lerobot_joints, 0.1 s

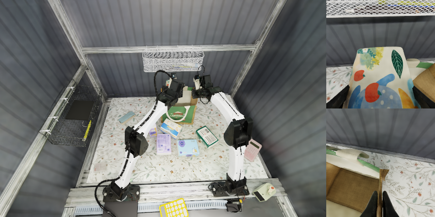R joints 12 123 120 -40 2 1, 574 -180 225, 70 14 -70, 18 -98 -1, 6. L joints -38 132 139 -36 -29 -16, 548 -12 299, 90 -8 -44, -8 -100 0, 79. Camera -101 66 903, 62 -1 -78, -4 -100 -1
{"right_j1.pos": 12.4, "right_j2.pos": 123.4, "right_j3.pos": 119.7, "right_j4.pos": -40.5, "right_j5.pos": 1.7, "right_j6.pos": 1.4, "right_grip.pos": 7, "left_j1.pos": -38.0, "left_j2.pos": 132.4, "left_j3.pos": 138.6, "left_j4.pos": -35.9, "left_j5.pos": -29.3, "left_j6.pos": -15.9, "left_grip.pos": 88}

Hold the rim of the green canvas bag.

{"right_j1.pos": 12.4, "right_j2.pos": 123.4, "right_j3.pos": 119.7, "right_j4.pos": -40.5, "right_j5.pos": 1.7, "right_j6.pos": 1.4, "right_grip.pos": 1, "left_j1.pos": -38.3, "left_j2.pos": 129.7, "left_j3.pos": 129.5, "left_j4.pos": -28.7, "left_j5.pos": -29.9, "left_j6.pos": -15.5, "left_grip.pos": 41}
